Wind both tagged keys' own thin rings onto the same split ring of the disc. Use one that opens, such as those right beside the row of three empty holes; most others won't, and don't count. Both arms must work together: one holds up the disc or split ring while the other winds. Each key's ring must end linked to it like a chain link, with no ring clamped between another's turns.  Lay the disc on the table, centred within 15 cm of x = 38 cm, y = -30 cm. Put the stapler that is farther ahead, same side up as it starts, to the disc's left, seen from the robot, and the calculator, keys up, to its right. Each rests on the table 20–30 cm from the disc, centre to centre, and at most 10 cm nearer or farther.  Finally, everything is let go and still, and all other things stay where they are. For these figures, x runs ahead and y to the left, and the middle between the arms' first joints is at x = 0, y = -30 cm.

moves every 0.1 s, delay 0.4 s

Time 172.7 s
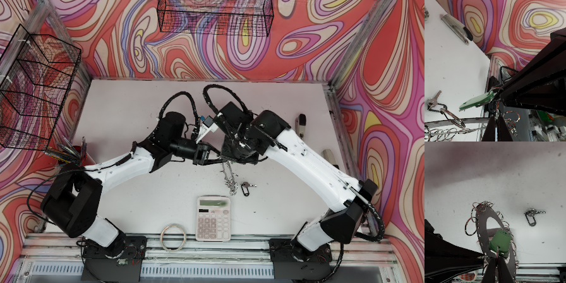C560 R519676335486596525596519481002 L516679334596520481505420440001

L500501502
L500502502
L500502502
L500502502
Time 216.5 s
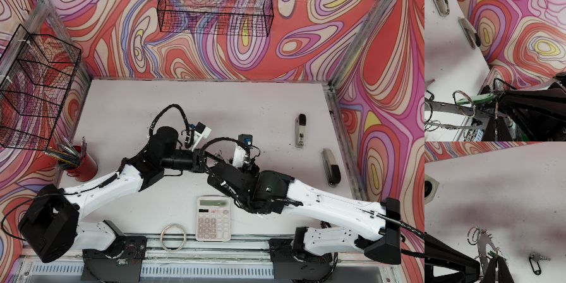C560 R518675331487562577598520501002 L514677329598522501520410462001

hold
hold
hold
hold
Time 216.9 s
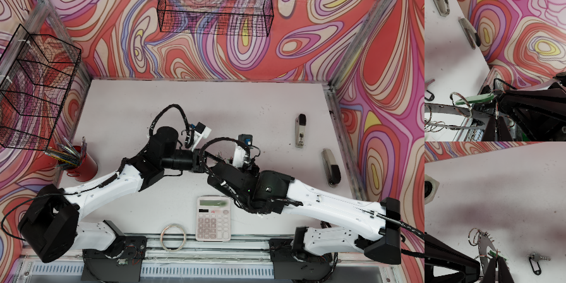C560 R518675331487562577598520501002 L514677329598522501520410462001

hold
hold
hold
hold
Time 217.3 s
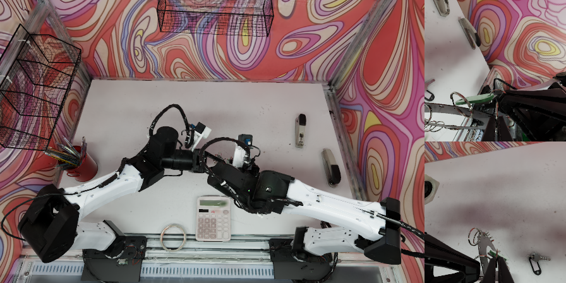C560 R518675331487562577598520501002 L514677329598522501520410462001

hold
hold
hold
hold
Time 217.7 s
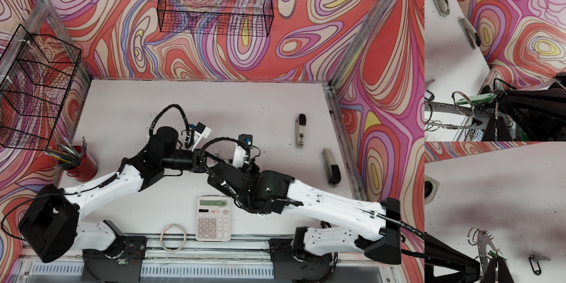C560 R518675331487562577598520501002 L514677329598522501520410462001

hold
hold
hold
hold
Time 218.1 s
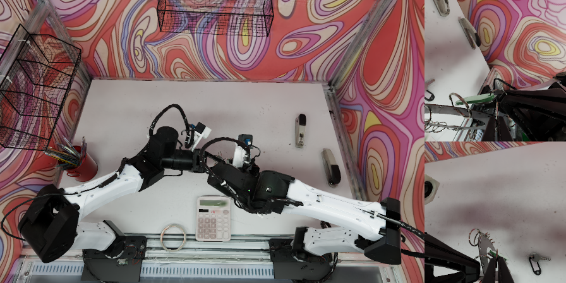C560 R518675331487562577598520501002 L514677329598522501520410462001

hold
hold
hold
hold
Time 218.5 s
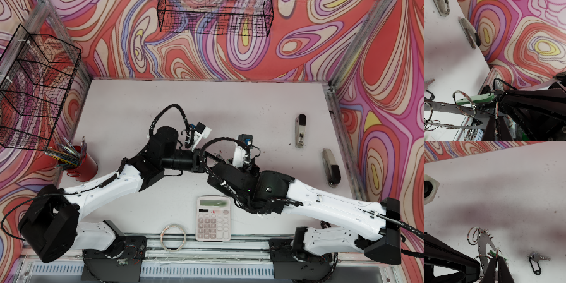C560 R518675331487562577598520501002 L514677329598522501520410462001

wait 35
L501500500
L502500500
L503501500
L504500500
L504499500
L503498500
L502497501
L502497502
L502497502
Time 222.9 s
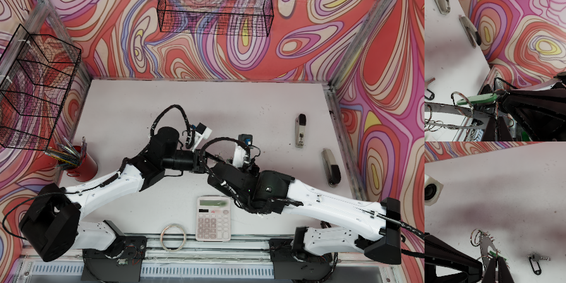C560 R518675331487562577598520501002 L514677329597522500521410462001

L502497502
L502497502
L502497502
L501497502
L501497502
L500497501
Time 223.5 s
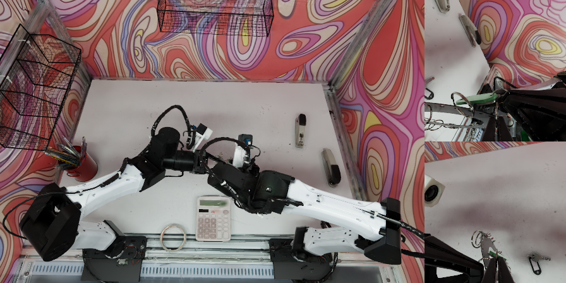C560 R518675331487562577598520501002 L514678328597522500521410463001

L500497501
L500497501
L500497501
L500497501
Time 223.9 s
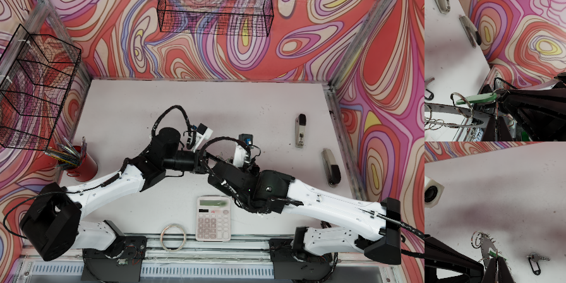C560 R518675331487562577598520500002 L515678329597522500521410462001

L500497501
L500497501
L500497501
L500497501
L500498500
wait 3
L500499500504502498499
L500499501508503496499
L500499501511505495499
R498502499 L500501499513507494499
R497503498 L499503498515509494499
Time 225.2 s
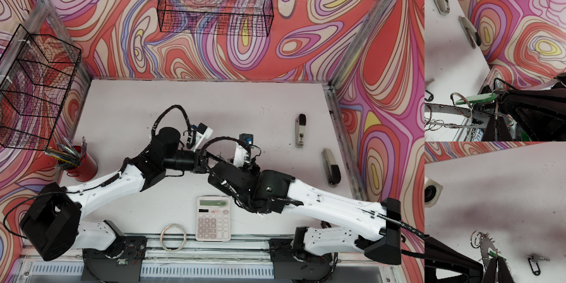C560 R518675331488562578598520500002 L515677329598522501521410462001

R496503497 L499505497515509494499
R496503497 L498505497515508494499
R496503497 L499505497514508495499
R496503497 L499504496511506496499
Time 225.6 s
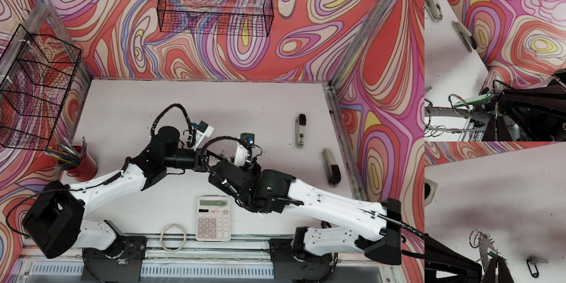C560 R519674332489560579598520499002 L516675330599517498514413453001

R496503497 L499503496508505497499
R496503498 L499502496506503498499
R496503498 L499503497505502499499
R496502498 L499502497504502499499
